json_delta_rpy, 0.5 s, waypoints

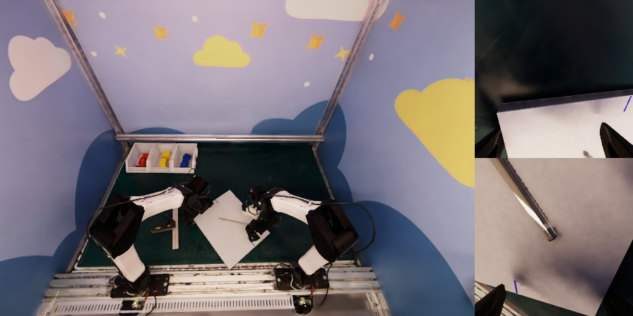R 177 -156 27, -16 17 -97, 63 -74 -23, 95. L 275 101 28, 17 -18 -97, 63 -73 24, 95. Camera -156 -26 891, 67 -5 -74, -4 -100 3

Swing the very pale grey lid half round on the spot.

{"right": {"position": {"x": -31.0, "y": 31.6, "z": -0.3}, "rotation": {"roll": 1.5, "pitch": 0.8, "yaw": -21.4}, "grip": 0.99}, "left": {"position": {"x": 43.5, "y": -29.8, "z": 5.8}, "rotation": {"roll": -0.9, "pitch": -2.1, "yaw": -22.1}}}
